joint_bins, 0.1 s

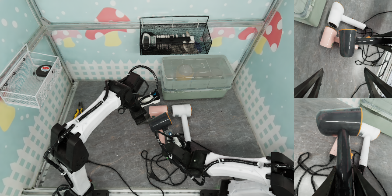R joints 65 72 34 -17 38 24, 219 -92 108, 75 13 -65, 36 -90 23, 32. L joints -33 103 99 -65 15 35, 325 48 211, 15 -40 -90, -93 -36 1, 93. Camera -121 32 893, 62 0 -78, 0 -100 0

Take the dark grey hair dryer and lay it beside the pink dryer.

129 129 129 129 127 126 0 128 128 128 128 128 128 255
